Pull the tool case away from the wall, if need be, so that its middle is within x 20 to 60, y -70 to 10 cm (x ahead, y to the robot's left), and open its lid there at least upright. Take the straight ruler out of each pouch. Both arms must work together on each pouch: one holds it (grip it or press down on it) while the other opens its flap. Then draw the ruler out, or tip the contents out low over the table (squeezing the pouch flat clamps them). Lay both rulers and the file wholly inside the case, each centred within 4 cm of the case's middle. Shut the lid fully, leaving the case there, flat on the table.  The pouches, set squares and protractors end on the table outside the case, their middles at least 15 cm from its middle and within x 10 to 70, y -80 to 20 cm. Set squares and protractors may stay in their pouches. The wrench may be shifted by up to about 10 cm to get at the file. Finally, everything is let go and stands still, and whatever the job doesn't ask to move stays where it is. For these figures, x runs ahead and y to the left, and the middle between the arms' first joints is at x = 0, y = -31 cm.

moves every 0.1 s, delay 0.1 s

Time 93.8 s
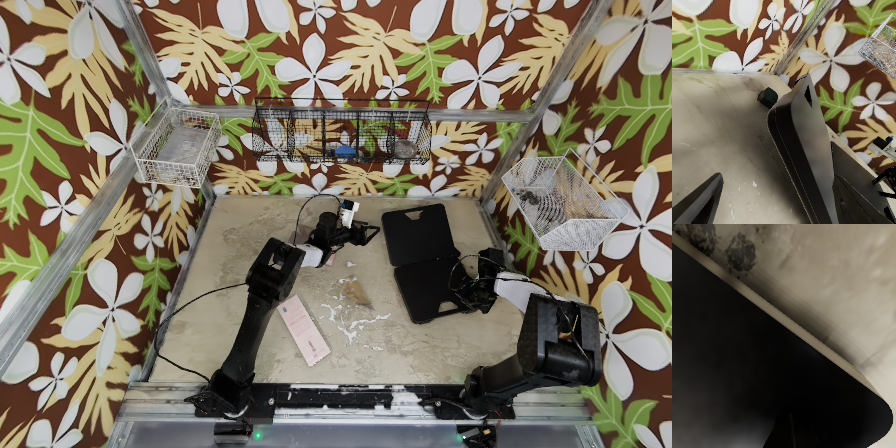C551 R604718346501598521575513435000 L533697405590513542541442430081

R489513507503496506500
R489513506503496506500
R489513506503496506500
R489513506503496506500
R489514506503496507500
R489514506503496507500 L514506502498497501500
R489514506503496506500 L528511504496494502500
R489513506503496506500 L538513510496495502500
R489513506503496506500 L546522510495497503500
R490514506503496507500 L542524512495499502500
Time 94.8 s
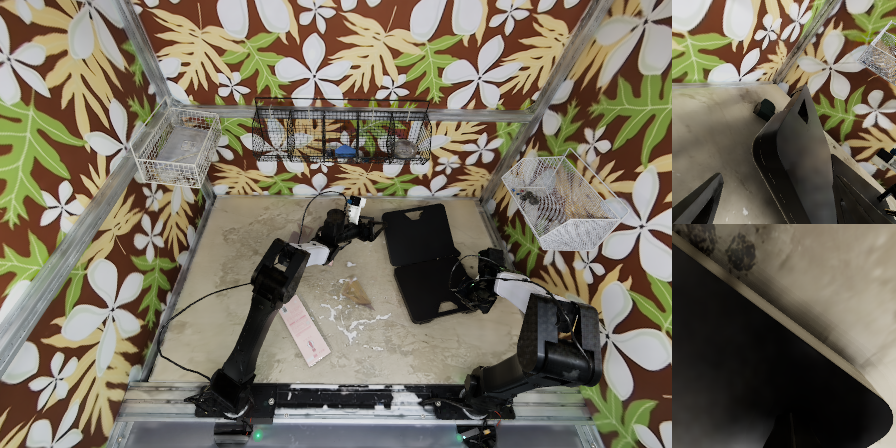C551 R604718346501598521575513435000 L541693407589510545542444429081

R489514506503496507500 L535523515496499501500
R489514506503496507500 L520521510495498501500
R489513506503496506500 L509519504495498501500
R489513506503496506500 L503509492502499506494
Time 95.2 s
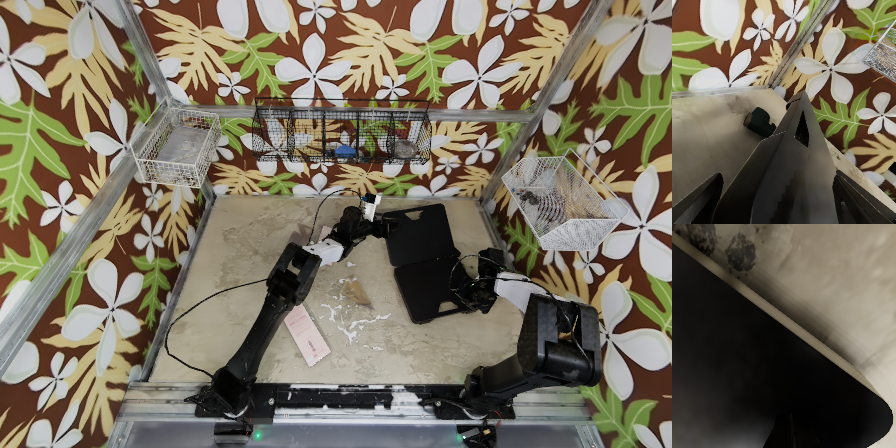C551 R604718346501598521575513435000 L552694412589509545542445428081

R489513506503496506500 L505496484511501510494
R489514506503496507500 L507483474517502513490
R489514506503496506500 L509461467521504512494
R489514506503496506500 L511444463525504510493
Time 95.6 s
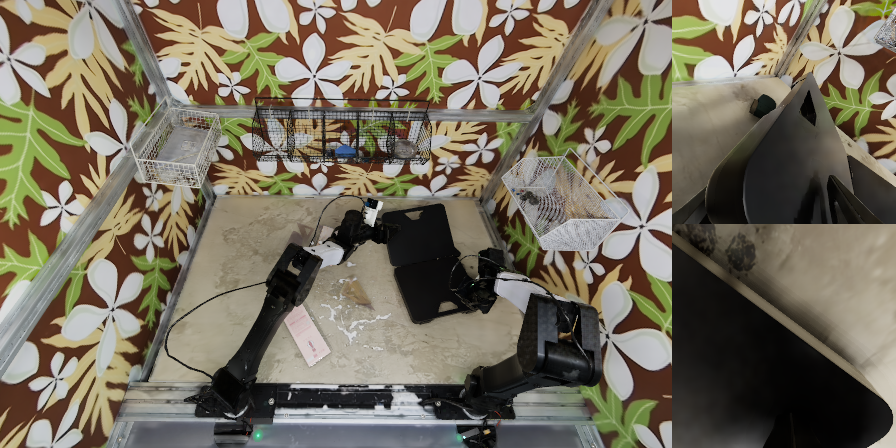C551 R604718346501598521575513435000 L552698408588516545547454425071

R489513506503496506500 L512439459527506508495
R486501495498495508500 L514445453528506508493
R483488485493494510500 L515452449528507508500
R484469481495491511514 L516461445528507508495
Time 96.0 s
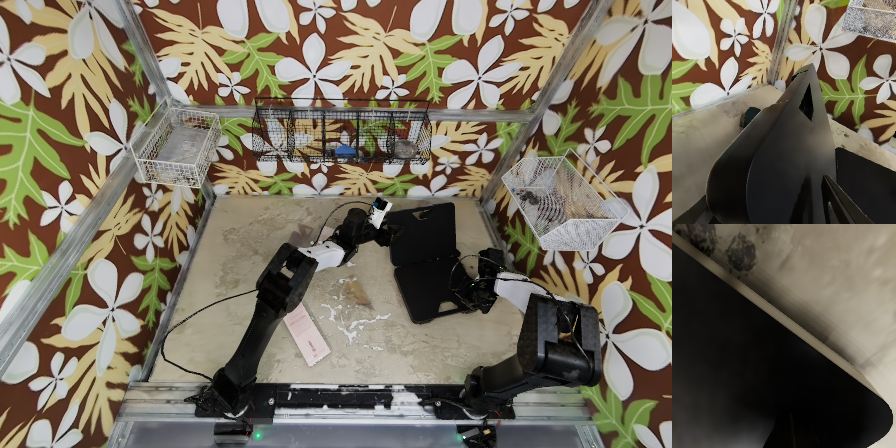C551 R604718345501598521575513435000 L553684397588516546548480415062

R486449481499488511507 L516467443527507508500
R495445466504489513516 L516475442527507508500
R504448453506491513511 L516482441526507508500
R512458445506496512522 L516492442525507509500
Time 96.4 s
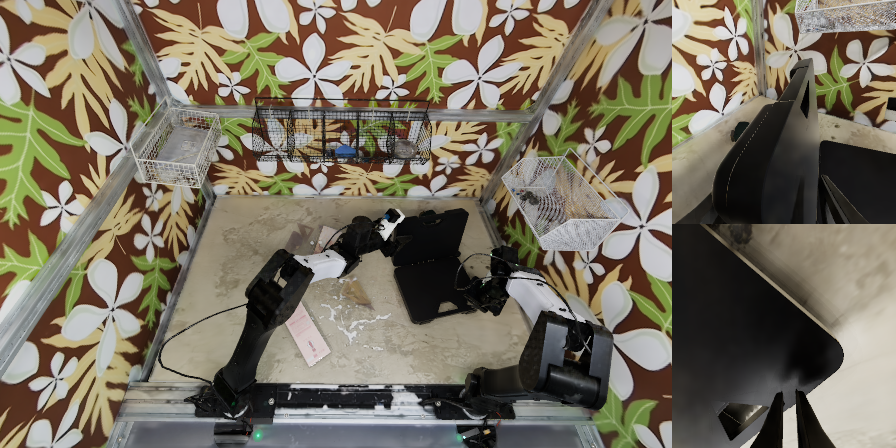C551 R607705335495598519576516437018 L556677382589513545544506410060

R512465445506497512514 L514500443524506511500
R509473458507498510514 L512508446523505512500
R508477471508499508508 L510513449523505513500
R499482490509496506500 L507519454522504514500
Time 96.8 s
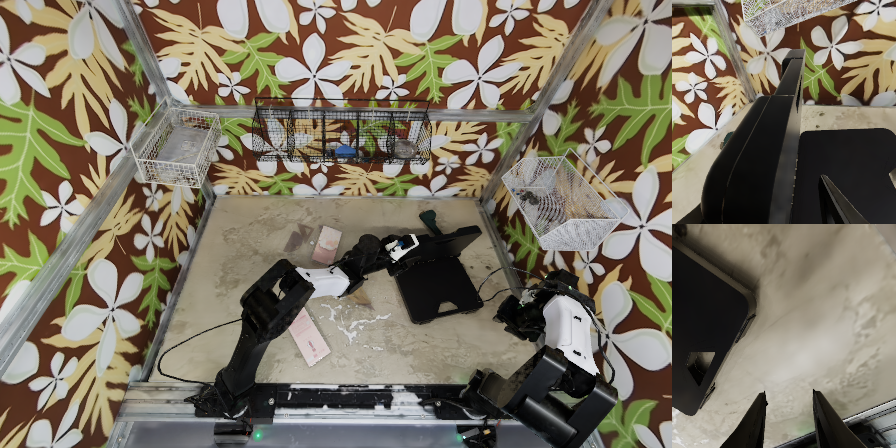C551 R616698319492598520570519431037 L560678367590514542537527411060

R494484503510494504500 L505523458522504514500
R492485511510494503500 L503528462521504515507
R494485513511495502500 L502530465521504516507
R495485514510496501500 L502530473521504515510
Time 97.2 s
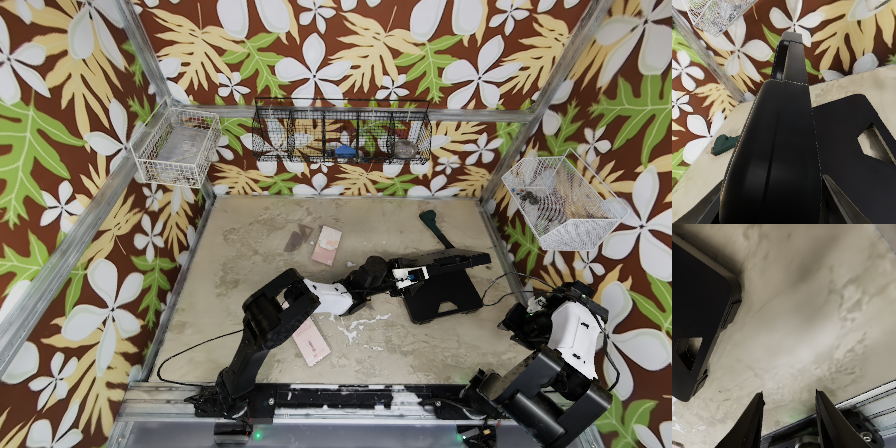C551 R616697314489598519570521431039 L563689352590522538522552417066

R495485514510496501500 L502531479520504514506
R496487513509497501500 L503533484516504511508
R496491510507498502500 L503538485512504510506
R496496506504499502500 L494529486507502507500
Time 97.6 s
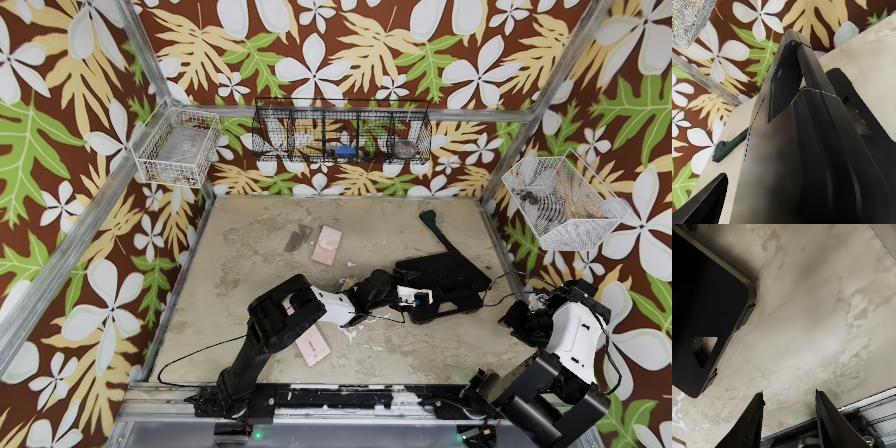C551 R616694317488596525571526435039 L564697346589527537510567427077

R498498503 L484516486504501505500
L477504488
L476492488502500500500
L475484487500500500500
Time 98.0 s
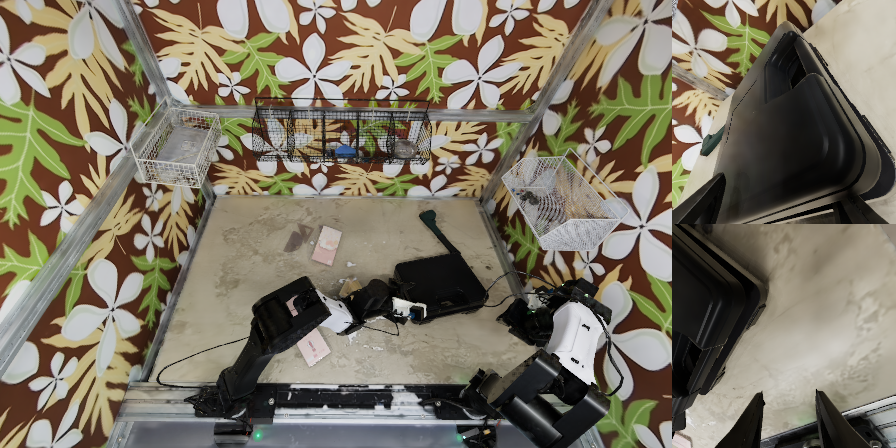C551 R615693318487595527571528436039 L559704342587533536503569428077

L475483487499500500500
L474471488
L471466488499499499500
L473464488500500498500
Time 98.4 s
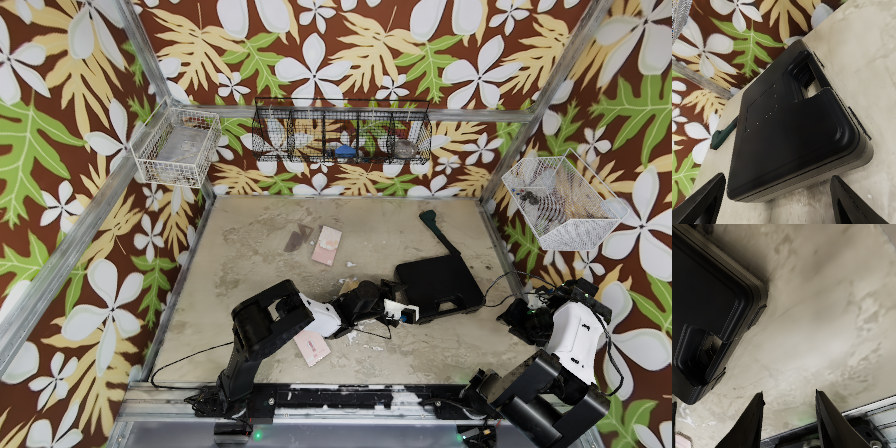C551 R615693318487595527571528436039 L552697339587532537504570429077

L477464490500500497500
L484482492
L489499494
L493510494497501503500
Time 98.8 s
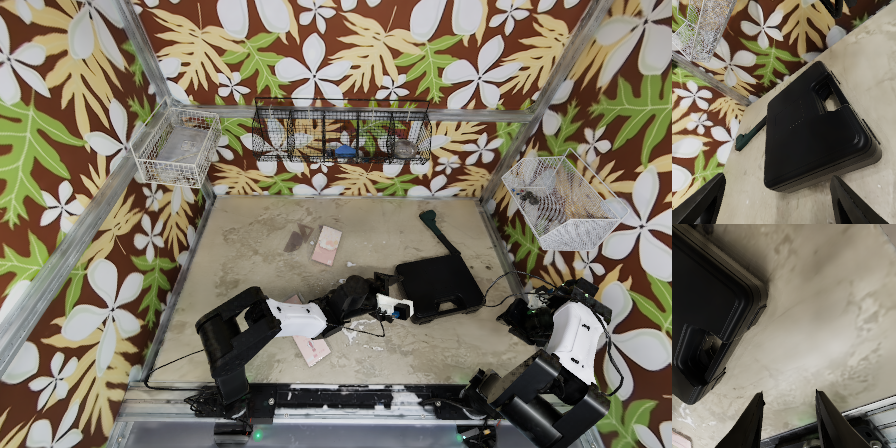C551 R615693318487595527571528436039 L547683337589526539509572431077

L494513495497501504500
L495510495497501503500
L495508496497500502500
L496506497
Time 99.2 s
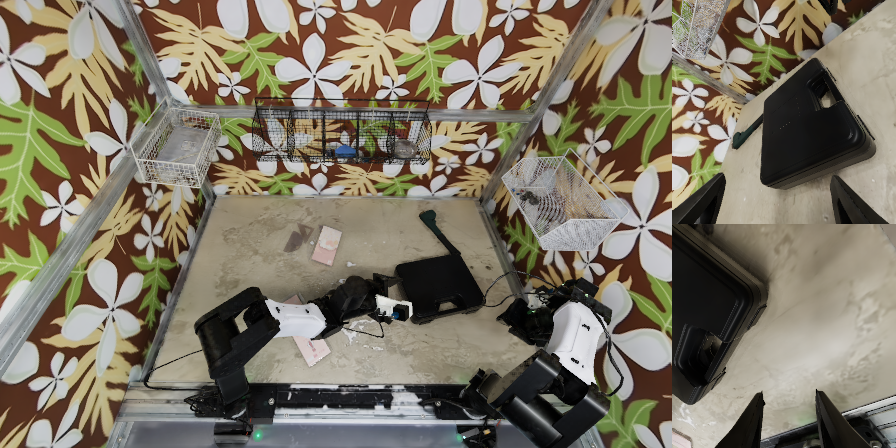C551 R615693318487595527571528436039 L546685337588529538507571430077

L497502498
L499498499
L500496500
L500496500
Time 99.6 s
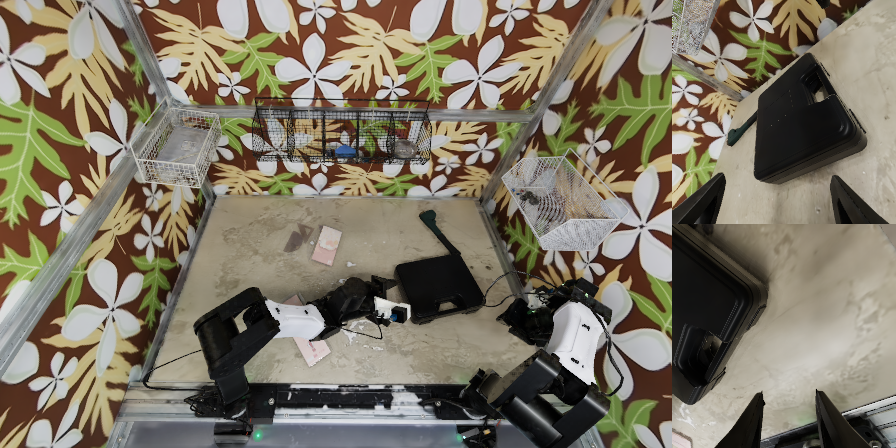C551 R615693318487595527571528436039 L546687336588530537506570429077

L500498500
hold
hold
hold
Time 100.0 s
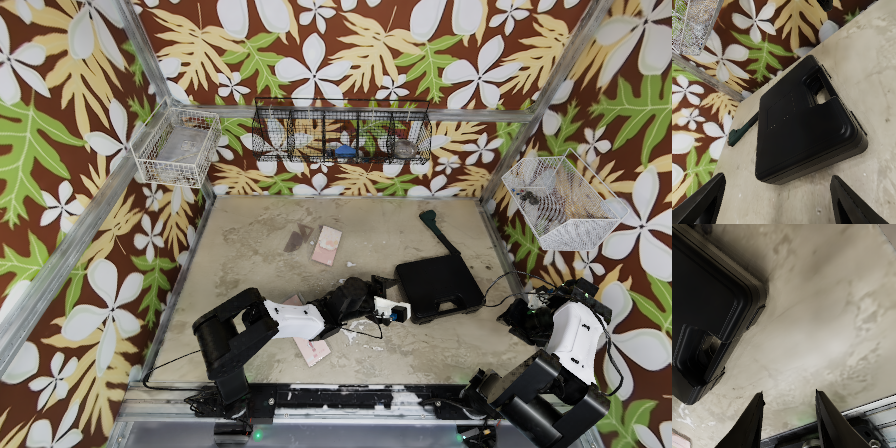C551 R615693318487595527571528436039 L545686336588530537507570429077

hold
hold
hold
hold
